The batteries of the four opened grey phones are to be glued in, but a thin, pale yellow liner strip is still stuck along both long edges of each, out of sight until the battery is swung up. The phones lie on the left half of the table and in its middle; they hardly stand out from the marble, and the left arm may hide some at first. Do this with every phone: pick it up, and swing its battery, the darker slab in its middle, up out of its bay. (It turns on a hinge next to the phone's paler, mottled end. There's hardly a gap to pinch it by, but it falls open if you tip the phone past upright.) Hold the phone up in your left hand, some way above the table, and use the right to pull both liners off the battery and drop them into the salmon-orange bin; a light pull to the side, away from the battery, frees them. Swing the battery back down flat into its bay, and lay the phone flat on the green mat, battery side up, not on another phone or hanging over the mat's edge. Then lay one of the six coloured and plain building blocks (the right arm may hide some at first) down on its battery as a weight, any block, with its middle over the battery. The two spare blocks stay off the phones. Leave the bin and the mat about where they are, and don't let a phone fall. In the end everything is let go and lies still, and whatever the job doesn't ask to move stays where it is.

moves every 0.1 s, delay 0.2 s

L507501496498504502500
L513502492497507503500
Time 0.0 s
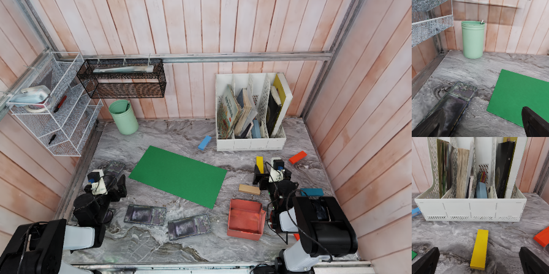C551 R559694371495517598600503505090 L402695359499520598600493503090

L530504482492517507500
L545506474489526511500
L559511467485533514500
L566519462481538516500
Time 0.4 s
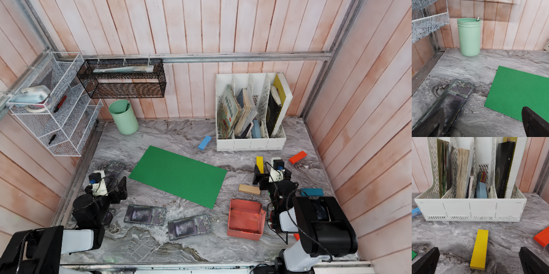C551 R559694371495517598600503505090 L406693355507523597600498494090

L568529458477539517500
L567531456476539517500
L565526456476539518500
L563522455478539518500
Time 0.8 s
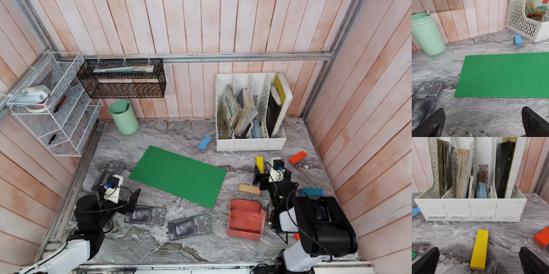C551 R559694371495517598600503505090 L426696345535540585590509458090

L561520454478539518500
L559520452479539517500
L556520453479537517500
L553519453479536517500
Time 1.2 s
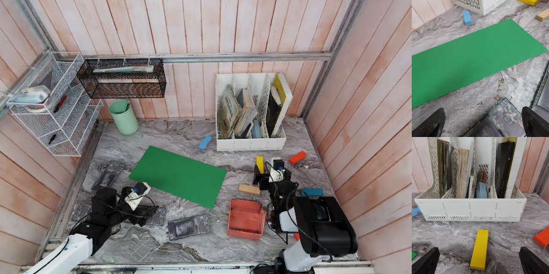C551 R559694371495517598600503505090 L447699334555561557564512425090

L545514458482532515500
L536511463485527513500
L523508471488520510500
L515506477491514507500
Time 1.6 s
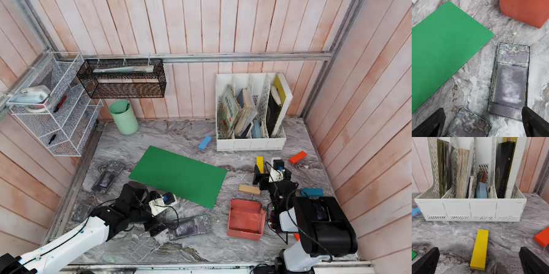C551 R559694371495517598600503505090 L465703323558578525533506406090

L506503485494509504500
L502501490496505502500
L501499494497503501500
L502498496497503500500
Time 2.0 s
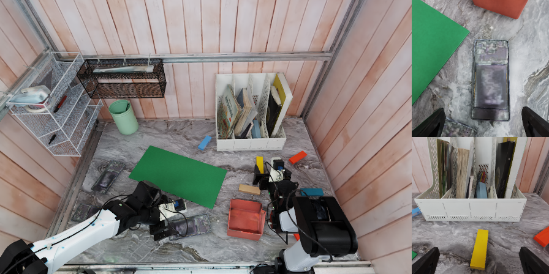C551 R559694371495517598600503505090 L467705318555582514523502403090

L503498497498503500500
L503498497498503500500
L503498497
L502499496
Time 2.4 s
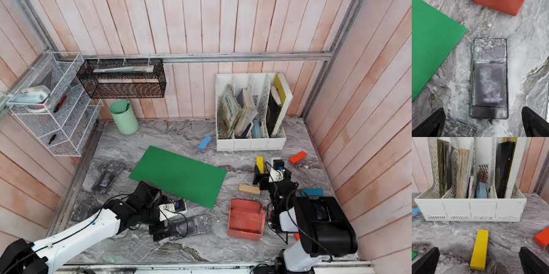C551 R559694371495517598600503505090 L467705318554583513522501403090

L502499497
L501500498
hold
hold
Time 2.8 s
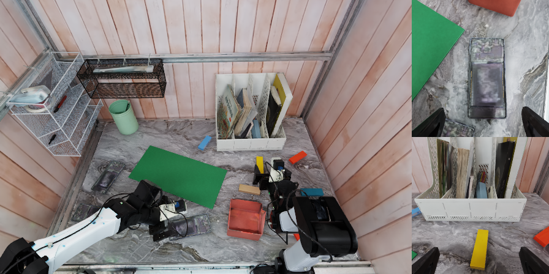C551 R559694371495517598600503505090 L468705317555583511521499402090

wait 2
L503505500
L506511500
L510521500
L511527500
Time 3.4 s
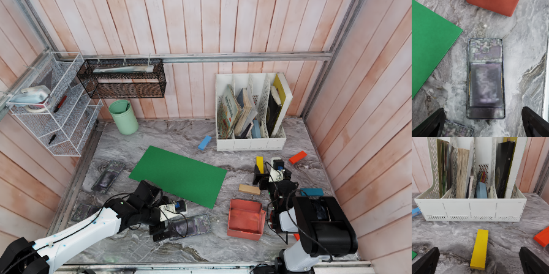C551 R559694371495517598600503505090 L469706317555583510519499402090

L509529499
L506521501501496500500
L504517504503496499500
L502515506503496499500
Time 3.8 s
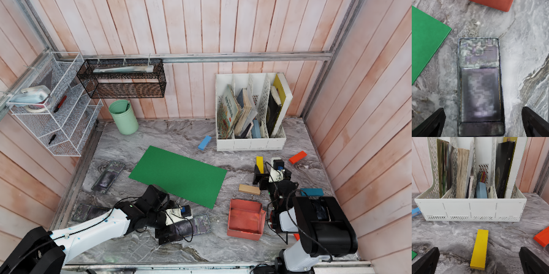C551 R559694371495517598600503505090 L473713315555583507517497401090

L500518504502496500500
L499517503501496501500
L499515502501496501500
L499512502501496501500
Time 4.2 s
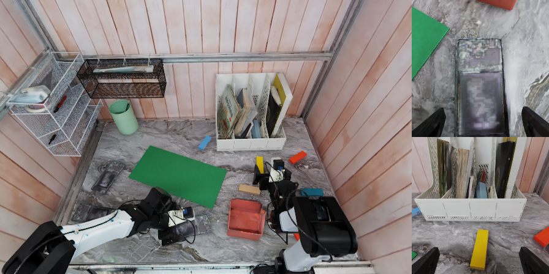C551 R559694371495517598600503505090 L474717316556582508517498402090

L497513502501496502500
L496514501501497502500
L495514501501497502500
L494511500501497502500
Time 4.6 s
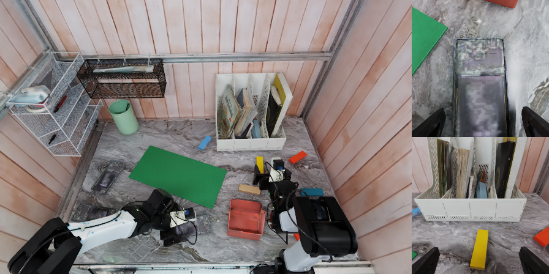C551 R559694371495517598600503505090 L475719316557582509518499402090

L495508501501497502500
L495506501501497502500
L495506500501497502500
L494507500501497502500
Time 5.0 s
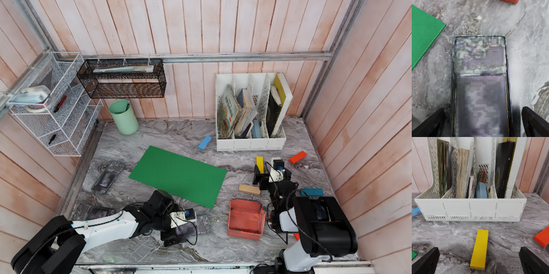C551 R559694371495517598600503505090 L475720316557582509518499402090

L495506500500497501500
L497503501
L499501502
hold
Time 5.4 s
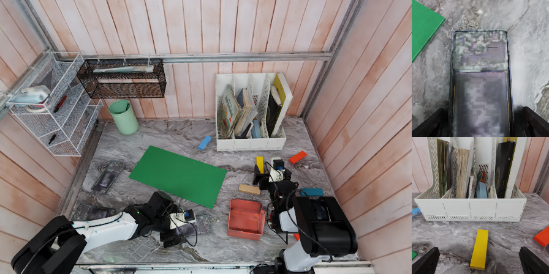C551 R559694371495517598600503505090 L474722316556582511520500402090

hold
hold
hold
hold
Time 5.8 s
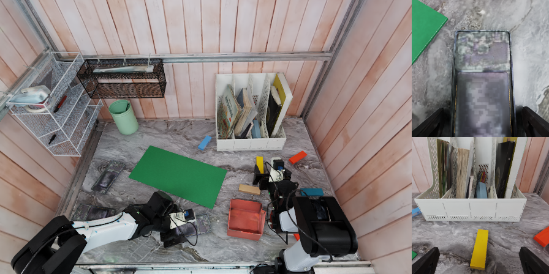C551 R559694371495517598600503505090 L474722316556582511520500402090

R500500500500500500476 L499501499500500501468
R500500500500500500476 L499501499500500501468
R500500500500500500486 L499501498499500501482
L498501499499500501483
L498501499499500501483
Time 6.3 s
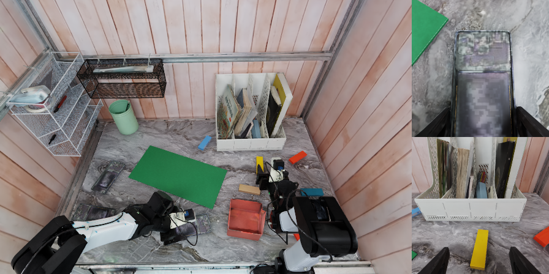C551 R559694371495517598600503505067 L474722317556582512520500402075

hold
L500492500
L501484502
L503466509503500502490
L506451515507500502490
R496493498497502503500 L511446527522499504490
R491487497493503505500 L517448538534499505490
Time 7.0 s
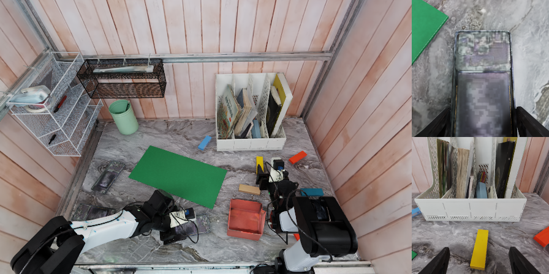C551 R559694371495517598600503505067 L473718317551585510522499402075

R481469493485508511500 L518456542543499508490
R474457492477512517500 L517459549548498509490
R470461487467517522500 L519453558553497508490
R473481480456521523500 L520449562555496507490
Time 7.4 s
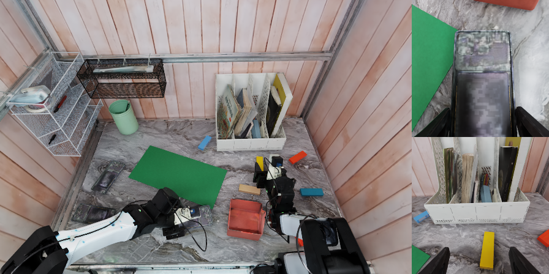C551 R551680371493518598599512505067 L477711323542584534517529406075

R473504473447523524500 L520449561556496507490
R472507467445524524500 L518451559556495508490
R472502465447525524500 L518448557556495508490
R474501462448525523500 L519440557557495506490
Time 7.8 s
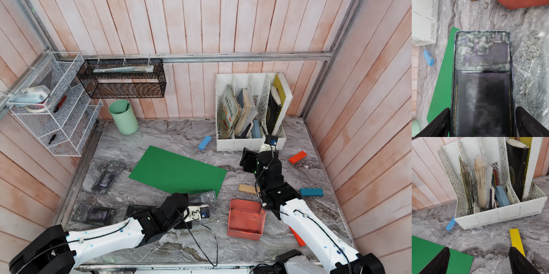C551 R537666370495547588593534487067 L482705336533566567508569428075

R477503460450525522500 L520433555558496504490
R477503458452524522500 L519427553560496503490
R473502457454521521500 L517426546557496501490
R470499458456519520500 L515423541555496499490
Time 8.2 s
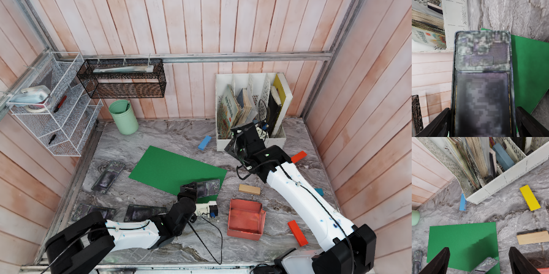C551 R525660366493578563577544453067 L487703350527536589492593464075

R469513457461515510500 L512421534547497495490
R470527457465512501500 L506421526539496492490
R480540464472507495500 L501428514529497489490
R491541476478506493500 L501440507522498488490
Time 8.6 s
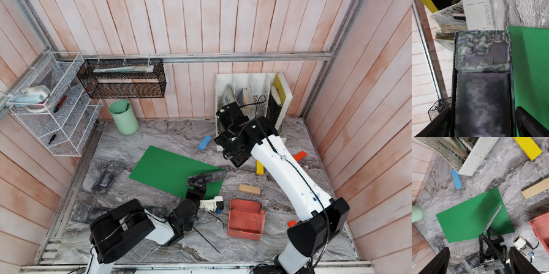C551 R513660359487593535562535430067 L492697360527507596482598498075

R501530488486505494500 L499455504515498489490
R504524492490504494500 L499464503512499490490
R504516493493502496500 L499467503510499491490
R504511494494501496500 L499468503510499490490
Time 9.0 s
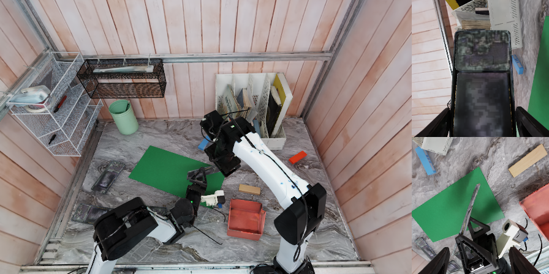C551 R509670355492598520561521423067 L492691361527496596484598508075

R505507494496501497500 L498471503509499491490
R504506495496501497500 L498476502507499492490
R504506495496501497500 L498484501504499494490
R504506495496501497500 L498491500502500496490
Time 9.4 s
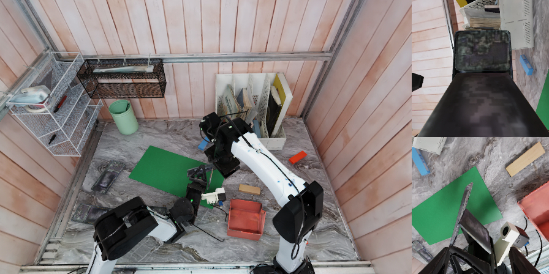C551 R509671354493598519560519423067 L492685362526489596489598514075

R504505496497501498500 L499495499
R503503496 L500497500
R502501497 L500498499
R502501497
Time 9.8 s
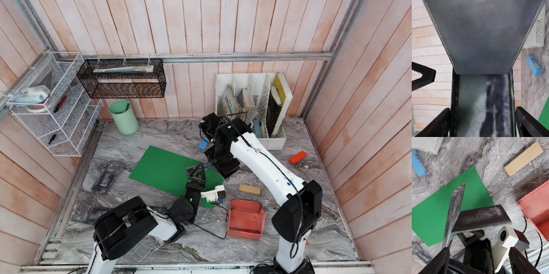C551 R509672354494598517560517422067 L492683362525486596491598516075

R501501499
hold
hold
hold
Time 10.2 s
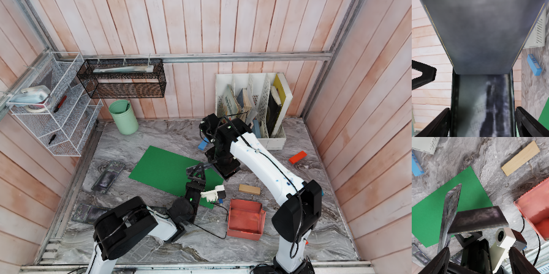C551 R510672353494599516560516422067 L492683362525486596491598516075

hold
hold
hold
hold
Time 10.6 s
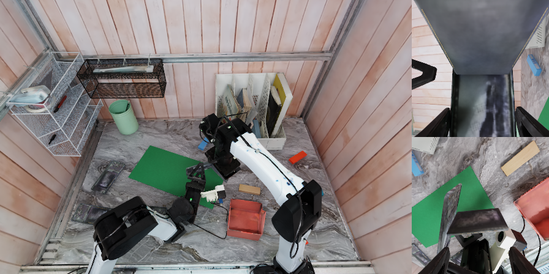C551 R510672353495599516560516422067 L492683362525486596492598516075

R501502502501497501500
R502505505501493502500
R501507506502492502500
R500504508503492504500 L500502500
R498501507504493504500 L501502500
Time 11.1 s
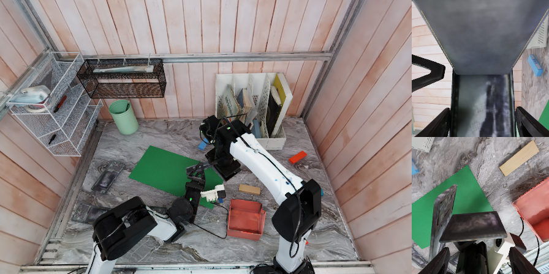C551 R511676353495599513562513423067 L492682362525486596493598516075

R497498505504495504500
R496494505505496504500 L501497500
R496492504504497503500 L501496500
R497491504504497503500 L501495500
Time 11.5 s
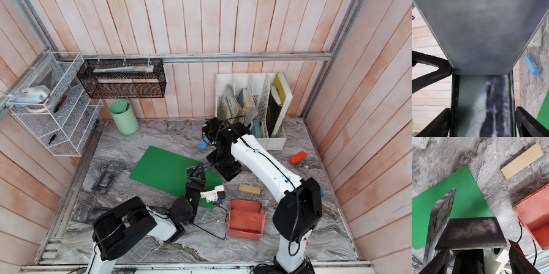C551 R511679354494599513565514425067 L492684362525488596490598515075

R497491503504498503500 L501495499
R497491503504498503500 L501496499
R497492503504498503500 L501496499
R497492503503498503500 L501496500
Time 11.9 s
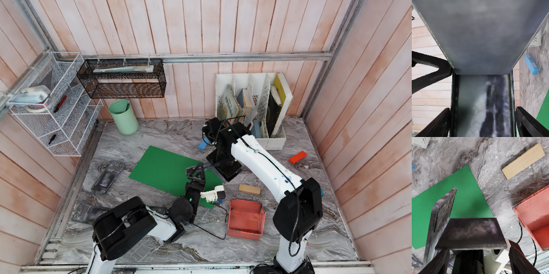C551 R511678354494599513565514426067 L492684362525488596490598515075

R499494502502499502500 L501498500
R500497500
R501498500
R501498500 L500502501
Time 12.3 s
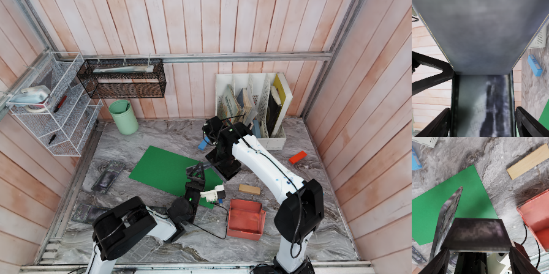C551 R510677355491598516566518427066 L492682362525486596492598517075

hold
L500502501
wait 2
L500502501
L500502501
L500502501
L500503500
L499502500
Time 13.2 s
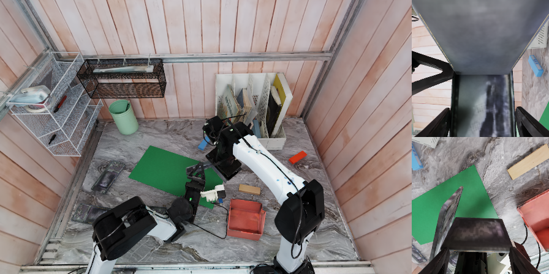C551 R510677355491598516566518427066 L492682362525486596493598517075

L499502500
hold
hold
hold
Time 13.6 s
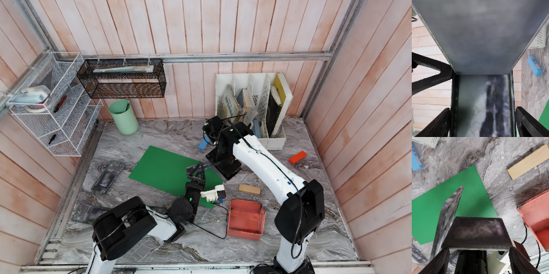C551 R510676355491598517566519427066 L492683362525486596492598516075

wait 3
R500501500
R499503501
R498504502
R498505502
R499505501
R499505501
R499505501
R499505501
R499505501
R499505500
R499505500
R500505500
R500505499
R500505499
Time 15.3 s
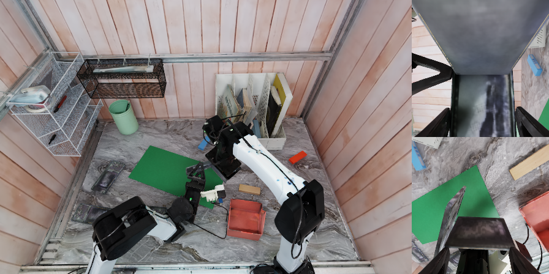C551 R510676356490598517566519427066 L492683362525486596492598516075

R500505499
R500505499
R500504499
R500502499
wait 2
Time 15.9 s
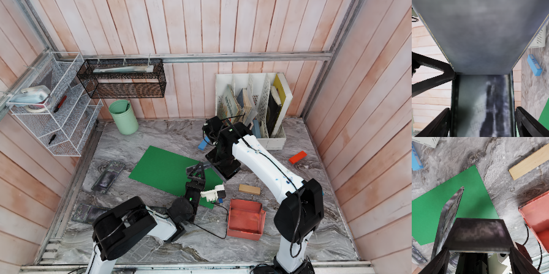C551 R510678355491598516566518427066 L492683362525486596492598516075

R500500500500500500476
R500500500500500500476
R500500500500500500487
R501500499500500500492
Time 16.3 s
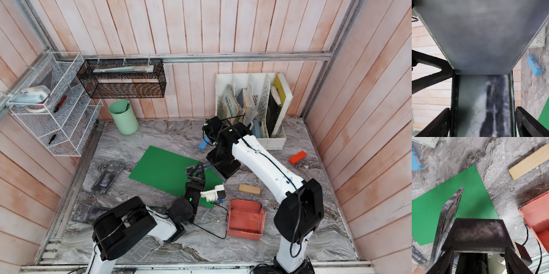C551 R510678356491598516566518427051 L492683362525487596492598516075

R501500499500500500492
R501500499500500500492
R501491498
R502483497
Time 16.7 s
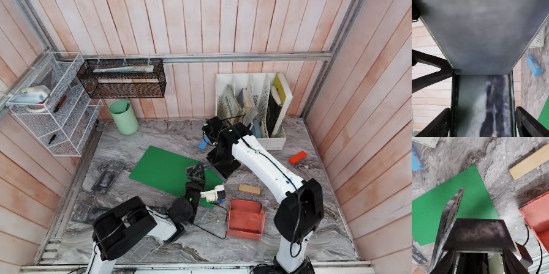C551 R510678355491598516566518427051 L492683362525487596491598516075

R503469495500501501490
R504458494501503501490
R505459494501503501490 L500505501
R506464494502504501490 L501513502497499505490
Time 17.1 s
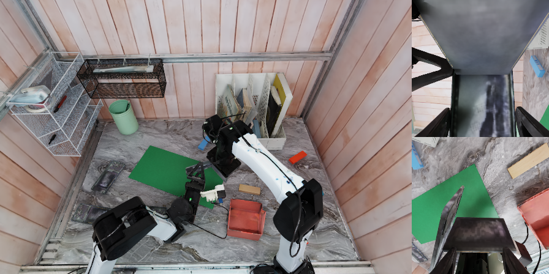C551 R510673354491599514566517427051 L492679361525482595497598519075

R506475496502503500490 L500522503495498508490
R505481498502503501490 L500527503493498510490
R504483499503502501490 L499528504493498510490
R503483500504502501490 L498528504493498510490
